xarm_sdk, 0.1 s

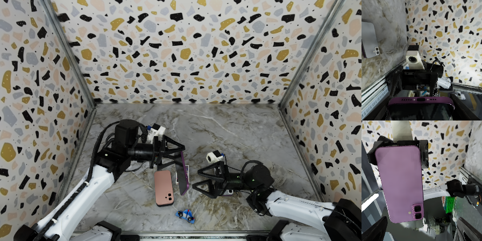R 147 -8 259, -2 99 13, -6 13 -99, 92. L 219 63 302, 10 -96 -25, 3 -25 97, 71. Camera -138 62 889, 65 -1 -76, 0 -100 1
right.set_servo_cartesian([147.0, -8.5, 259.3, -82.5, 3.5, 1.4])
right.set_gripper_position(841)
left.set_servo_cartesian([218.6, 62.8, 302.2, 104.6, 0.3, 6.0])
left.set_gripper_position(654)

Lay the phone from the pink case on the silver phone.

right.set_servo_cartesian([141.0, -16.3, 281.8, -75.5, 0.7, 1.6])
right.set_gripper_position(850)
left.set_servo_cartesian([217.1, 48.3, 298.2, 105.2, 0.8, 4.0])
left.set_gripper_position(505)
